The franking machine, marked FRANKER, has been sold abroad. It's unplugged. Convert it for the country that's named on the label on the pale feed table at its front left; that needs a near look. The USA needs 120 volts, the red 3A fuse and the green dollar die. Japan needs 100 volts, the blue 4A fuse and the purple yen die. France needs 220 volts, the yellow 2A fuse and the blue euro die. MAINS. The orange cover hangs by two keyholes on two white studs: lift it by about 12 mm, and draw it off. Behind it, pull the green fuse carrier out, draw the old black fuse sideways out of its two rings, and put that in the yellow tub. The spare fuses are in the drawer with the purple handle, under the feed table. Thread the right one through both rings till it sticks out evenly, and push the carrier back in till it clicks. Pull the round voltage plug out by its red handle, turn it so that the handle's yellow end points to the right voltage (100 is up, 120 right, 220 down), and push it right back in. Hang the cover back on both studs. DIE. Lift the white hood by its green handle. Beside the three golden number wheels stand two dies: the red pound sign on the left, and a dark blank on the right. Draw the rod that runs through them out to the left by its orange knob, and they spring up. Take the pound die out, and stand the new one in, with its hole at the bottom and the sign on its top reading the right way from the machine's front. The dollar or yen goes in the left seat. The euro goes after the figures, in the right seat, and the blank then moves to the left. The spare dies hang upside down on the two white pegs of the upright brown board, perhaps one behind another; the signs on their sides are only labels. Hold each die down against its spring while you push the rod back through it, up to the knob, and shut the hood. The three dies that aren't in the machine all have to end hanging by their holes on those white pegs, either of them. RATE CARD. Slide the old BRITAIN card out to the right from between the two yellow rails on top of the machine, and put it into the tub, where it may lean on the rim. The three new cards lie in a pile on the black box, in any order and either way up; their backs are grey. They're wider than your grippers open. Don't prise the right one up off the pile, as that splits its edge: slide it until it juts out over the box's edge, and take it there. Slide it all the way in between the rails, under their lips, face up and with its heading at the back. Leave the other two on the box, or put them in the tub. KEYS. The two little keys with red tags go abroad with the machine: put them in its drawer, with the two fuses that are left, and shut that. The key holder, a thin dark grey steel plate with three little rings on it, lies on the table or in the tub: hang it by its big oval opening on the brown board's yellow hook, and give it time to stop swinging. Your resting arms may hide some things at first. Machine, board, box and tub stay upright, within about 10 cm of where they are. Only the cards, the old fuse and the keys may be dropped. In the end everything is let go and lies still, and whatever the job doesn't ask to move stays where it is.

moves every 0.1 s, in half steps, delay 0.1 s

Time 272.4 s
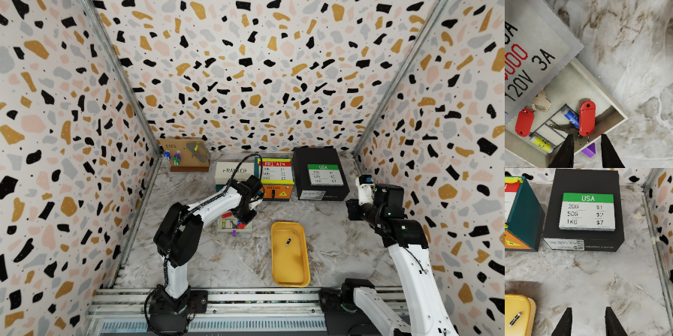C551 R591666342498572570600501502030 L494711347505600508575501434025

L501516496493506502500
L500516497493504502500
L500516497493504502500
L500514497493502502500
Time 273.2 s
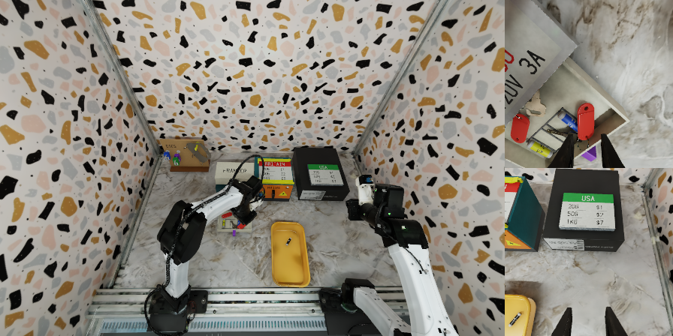C551 R591666342498572570600501502030 L494713347504600504573500431025

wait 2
L500508503
L500516503
L500528503503500500500
L503536503
L502540501
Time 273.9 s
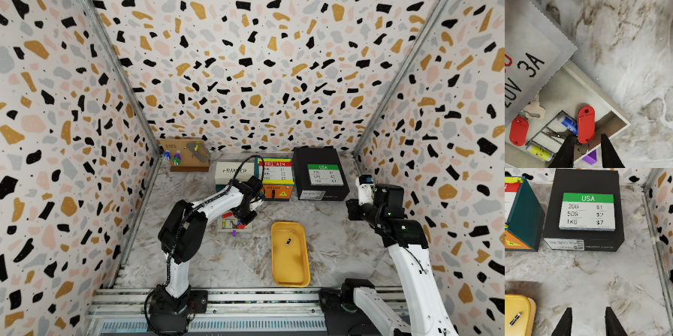C551 R591666342498572570600501502030 L494714347505600504573500431025

L500536500
L500532500
L500528500
L498528499
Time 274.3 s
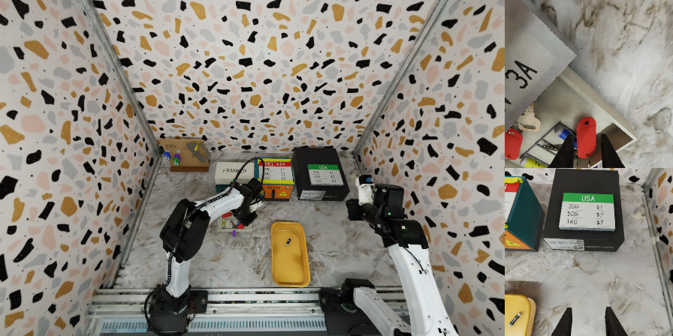C551 R591666342498572570600501502030 L495718348505600505573500431025

L497530497
L497532495
L497528495
L497522495
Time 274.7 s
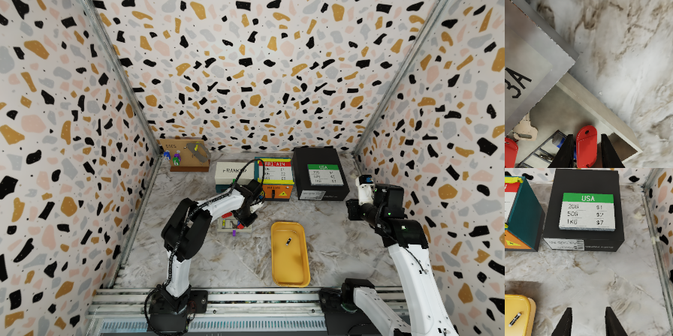C551 R591666342498572570600501502030 L495721348505600505573500431025

L495516496
L495514496
L495514493
L495510493
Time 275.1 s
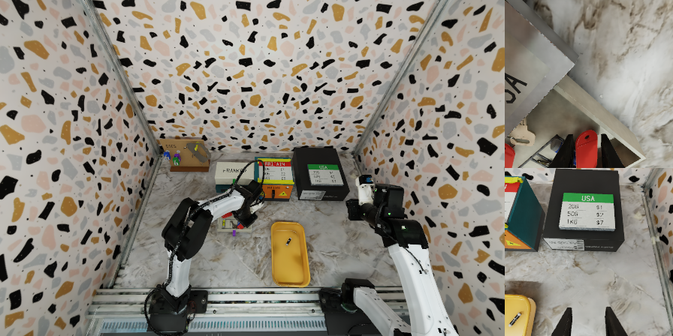C551 R591666342498572570600501502030 L495722348505600505573500431025

L497506497
hold
hold
hold
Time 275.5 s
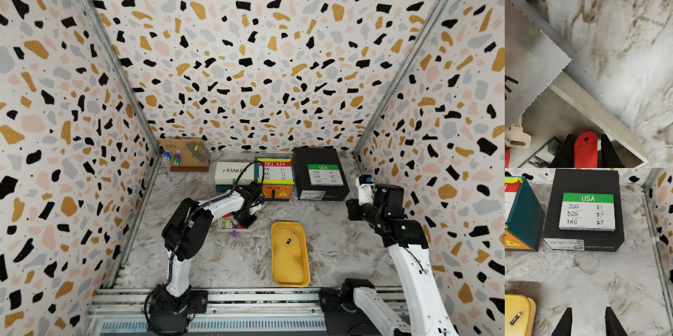C551 R591666342498572570600501502030 L495723347505600505573500431025

hold
L498500499500502500495
L498500499500502500495
L498500499500502500492
L500500500500502500492
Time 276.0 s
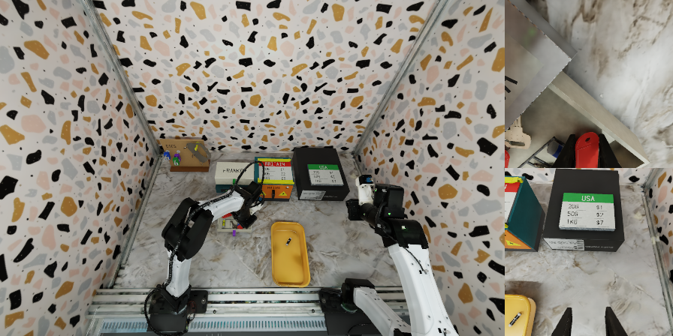C551 R591666342498572570600501502030 L495723347505600505573500431021

L500500500500502500492
L500500500500500500495
L500500500500500500495
L500494500500500500506
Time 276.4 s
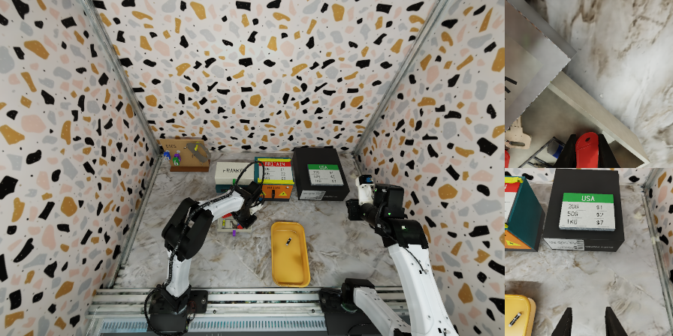C551 R591666342498572570600501502030 L495723347505600505573500431020

L500490500
L500480500
L500468500
L500468500
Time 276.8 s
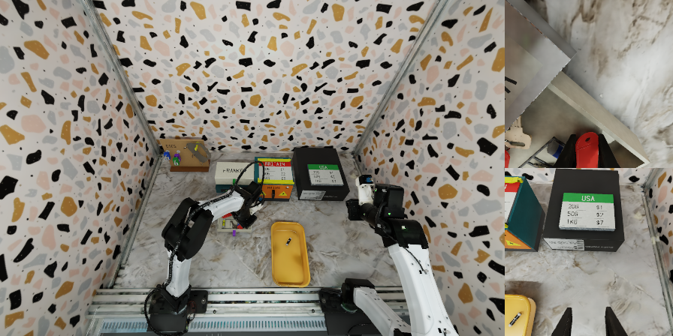C551 R591666342498572570600501502030 L495723347505600505572500431020

L502470501
L502472501
L503472503
L502472504
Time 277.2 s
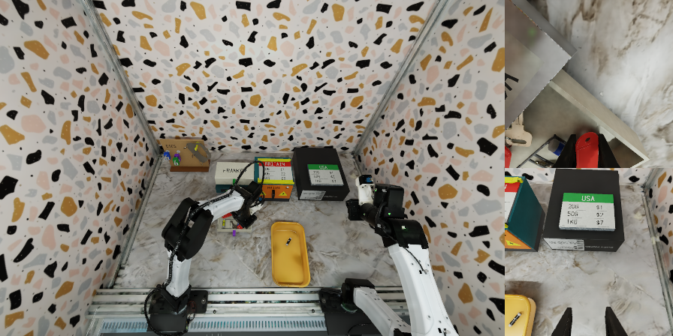C551 R591666342498572570600501502030 L495722347505600505572500431020

L502472504
L502476504
L503480503
L503484503
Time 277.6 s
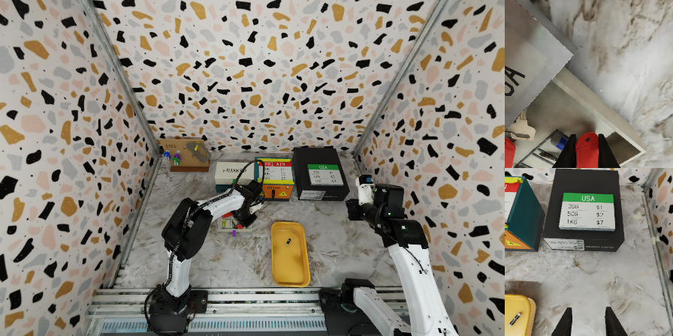C551 R591666342498572570600501502030 L494721347504600504572500431020

L503488503
L502494504
L503500505
L503502503
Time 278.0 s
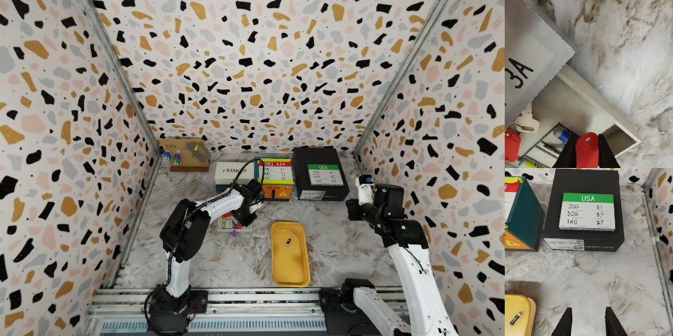C551 R591666342498572570600501502030 L494719347504600505572500431020

L503502503
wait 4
L497502503501494498500
L495502506503486500500
L489502506504472498500
L481504507505460497500
L475504507507452495500
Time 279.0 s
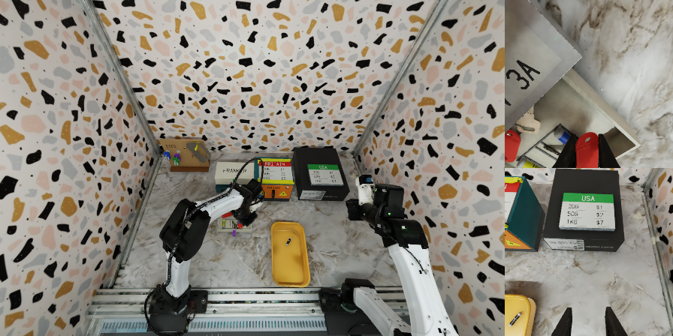C551 R591666342498572570600501502030 L495719348505600507577500436020

L469506508507446495500
L472506510507444495500
L474508512507444495500
L472508510505444497500
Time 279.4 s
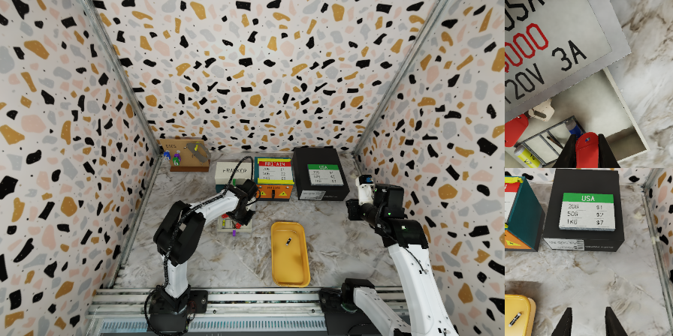C551 R591666342498572570600501502030 L491718349506599511590500456020

L471510509505442497500
L471510506504442498500
L469510505503442500500
L468508504502442501500
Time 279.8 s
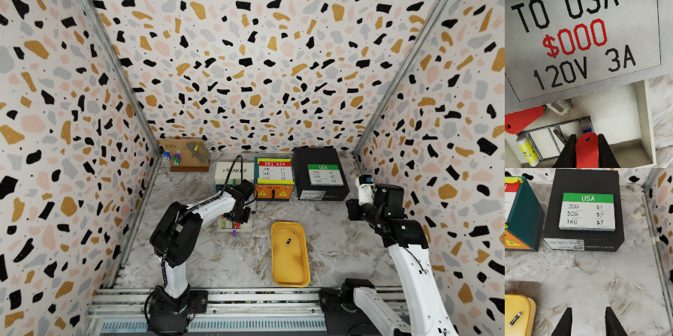C551 R591666342498572570600501502030 L488719351504599515598499481020

L465510501502442501500
L464510498500442503500
L463510497500442503500
L463510497497442503500
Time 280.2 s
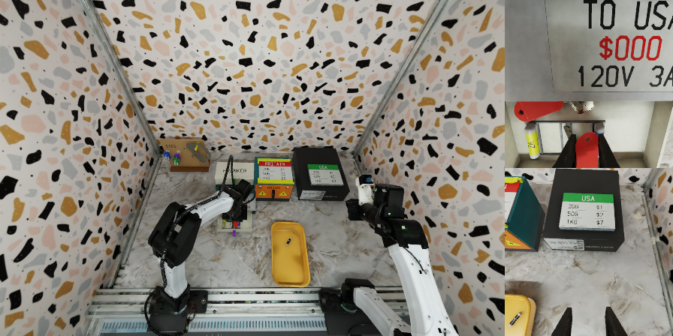C551 R591666342498572570600501502030 L485719352500599516600498507020

L460512494497442503500
L463518491496452505500
L468524488496464505500
L476524485495476506514
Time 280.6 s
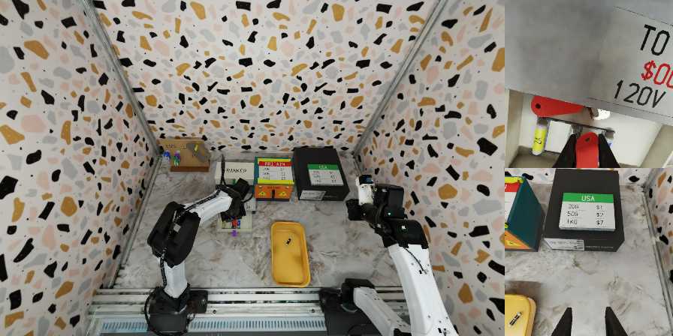C551 R591666342498572570600501502030 L483719353498599517595497532020

L481522486496486507510
L484516491498492506505
L485516490496494507500
L485516490496496507500
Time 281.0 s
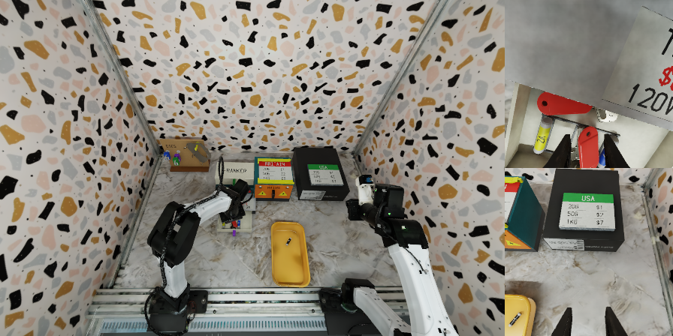C551 R591666342498572570600501502030 L482720353496599516593497538030

L485516490496496507500
L487516491496498505500
L489500491
L495484493
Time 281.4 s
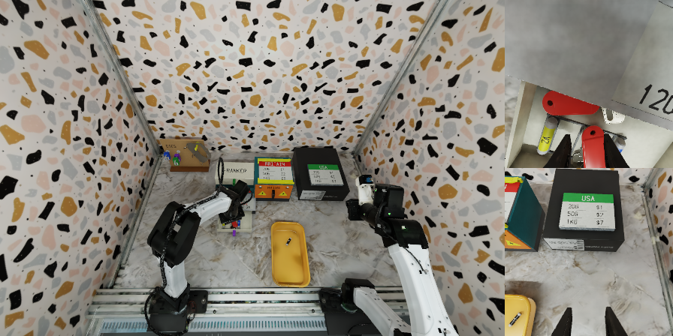C551 R591666342498572570600501502030 L480721352494599516592499539030

L497454492
L498428490
L503428497
L503444503
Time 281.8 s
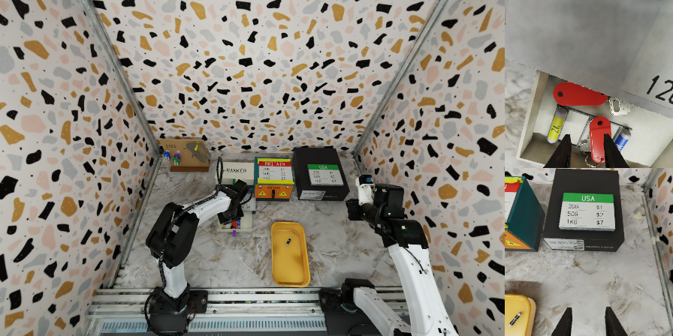C551 R591666342498572570600501502030 L480717351493599514592501539030

L500472500
L498488496
L501488498
L503488503
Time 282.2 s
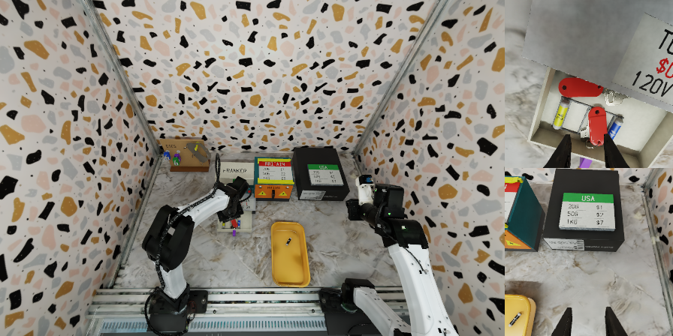C551 R591666342498572570600501502030 L479714351494599515592500540030

L502488504
L503488505
L503492503
L502494501
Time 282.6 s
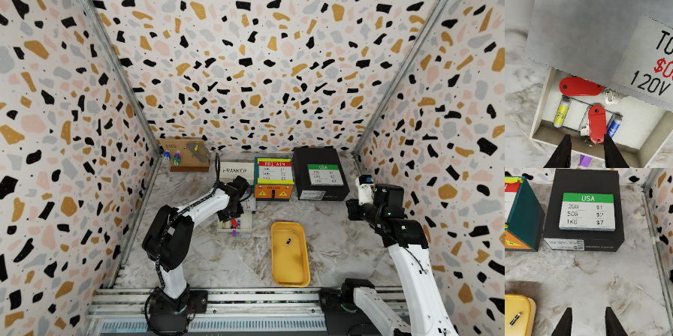C551 R591666342498572570600501502030 L479713351494599514592500540030

L502496501
hold
hold
hold
hold
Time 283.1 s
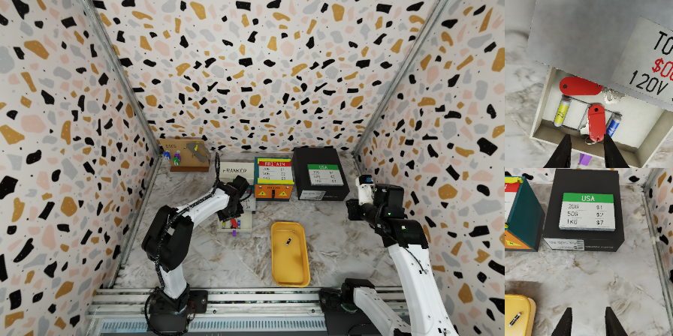C551 R591666342498572570600501502030 L480712351494599515592500540030

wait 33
L502502489499508502500
L507504477499516502500
L511508457497530500500
L515516434495544503500
L518524425493552502500
L520526432493552502500
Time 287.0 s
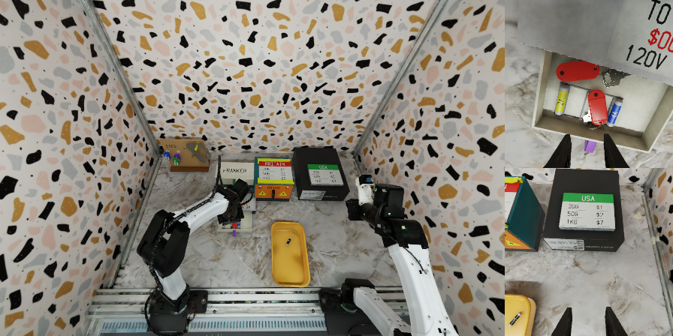C551 R591666342498572570600501502030 L481712345496599515596500527030

L514524454496538502500
L512530471497528500500
L509538481500522500500
L504538483500518500500
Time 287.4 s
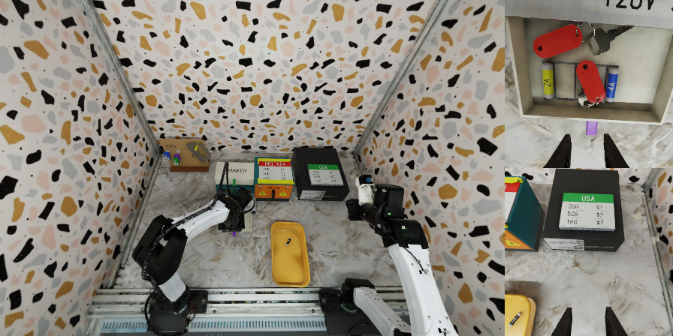C551 R591666342498572570600501502030 L483714338498599513600500510030

L505538488499512502500
L505532494500508500500
L505532497500506500500
L502540494499506502500
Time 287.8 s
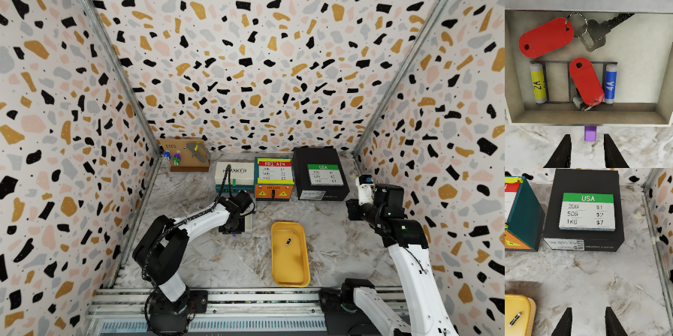C551 R591666342498572570600501502030 L483717337500599514600500505030

L501542493497504503500
L498544493495504503500
L499542492495504503500
L496538489493504505500
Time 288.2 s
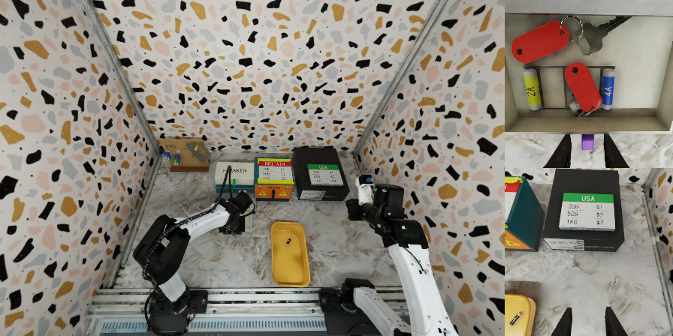C551 R591666342498572570600501502030 L484718338501599515600499504030

L496538489493504505500
L496538489493504505500
L496538489493504505500
L496538489493504505500
L495536488493504505500
L496536486493502505500
L496536486492502503500
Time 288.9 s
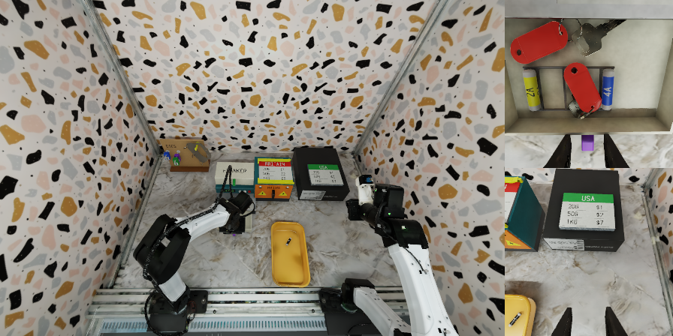C551 R591666342498572570600501502030 L484718339501599516600499504030

L496536486492502503500
L496536483492502503500
L495536485492502503500
L495536485492502503500
L496536483492502503500
L495536485490502505500
L496528483490502505500
L496520483490502505500
L499506483489504504500
L502490483488504505500
L503490484489504504500
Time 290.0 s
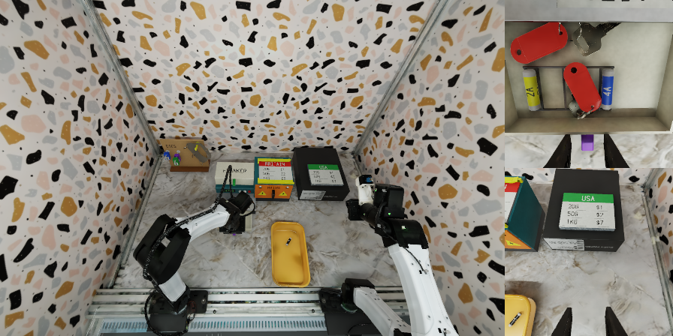C551 R591666342498572570600501502030 L484718338501599516600499504030

L502492491493502505500
L499506489493502505500
L498512490495502503500
L501520493
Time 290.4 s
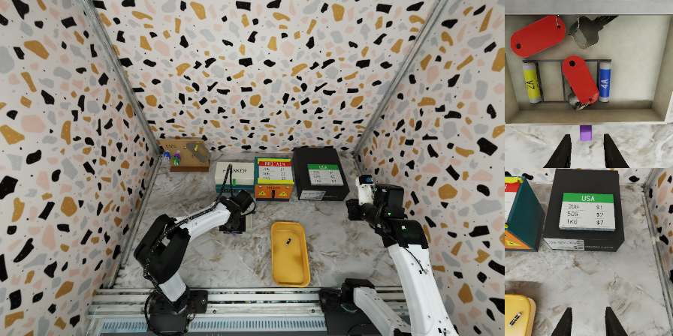C551 R591666342498572570600501502030 L484717338500599513600499503030

L500526494
L500530494
L497534492496502505500
L497534492496502505500
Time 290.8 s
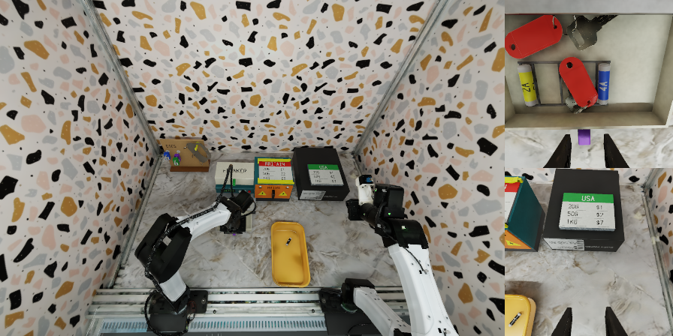C551 R591666342498572570600501502030 L485718338501599513600499503030

L497534492
L498530493
L498524493
L500520494
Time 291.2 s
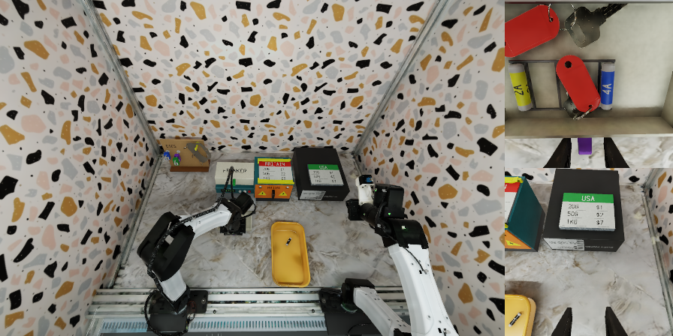C551 R591666342498572570600501502030 L485721337500599512600499503030

L498516496
L498516496
L498516496
L497516495
L498514496
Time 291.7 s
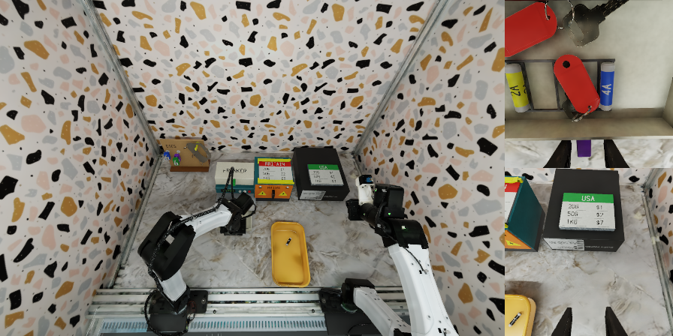C551 R591666342498572570600501502030 L485721337500599512600499503030

L497508497
L497502497
hold
hold
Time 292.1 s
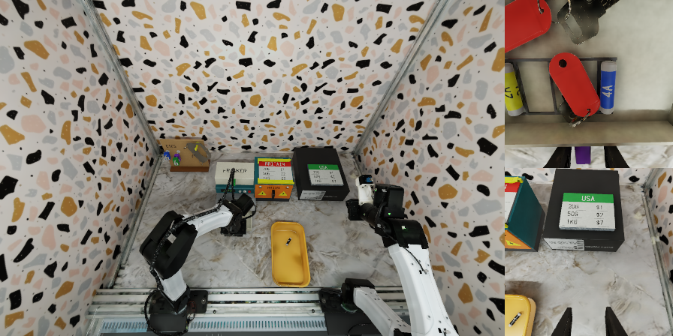C551 R591666342498572570600501502030 L485723337500599512600500502030

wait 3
L498500499500500500493
L498500499500500500493
L498500499500500500486
L500498500500500500486
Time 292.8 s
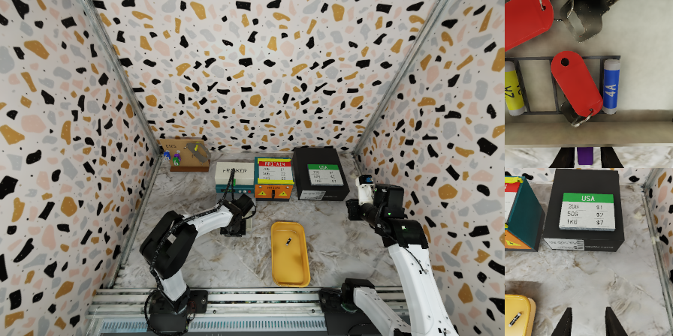C551 R591666342498572570600501502030 L484723337499599511600501502021

L502498501500500500488
L503498500500500497492
L504498501500500497495
L504498501500500497495
